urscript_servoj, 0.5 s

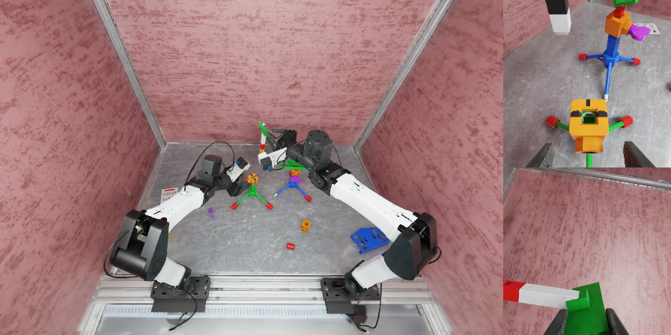R joints 33 89 77 11 -12 -97, 407 2 396, 71 70 -4, -8 13 99, 33. L joints -19 86 53 -3 33 23, 363 85 188, 46 -74 -49, -85 -53 -2, 57. Camera -120 75 863, 63 -2 -78, 0 -100 3
servoj([0.5715, 1.5583, 1.3477, 0.1873, -0.2096, -1.7015]) # right
rq_move(165) # right
servoj([-0.3315, 1.4997, 0.9280, -0.0540, 0.5824, 0.3959]) # left
rq_move(98) # left

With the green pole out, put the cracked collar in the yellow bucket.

rq_move(200) # right
servoj([-0.3692, 1.5770, 0.9525, 0.0134, 0.5515, 0.3698]) # left
rq_move(95) # left
